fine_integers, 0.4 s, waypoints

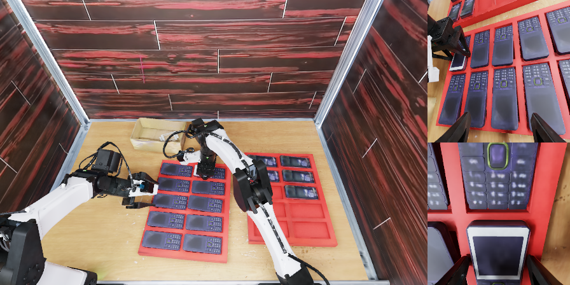R 430 -40 42, 0 10 -100, 100 -9 -1, 63. L 282 136 126, 14 -73 -66, -95 10 -31, 65. Camera -109 -79 879, 63 1 -77, 0 -100 -1
42981,-3950,4197,-22658,-20623,-968,6331,28239,13572,12553,15913,-20147,10256,6528

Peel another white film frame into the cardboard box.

42993,-4088,7206,-22874,-20545,-1749,6289,28225,13576,12547,15911,-20156,10234,6444
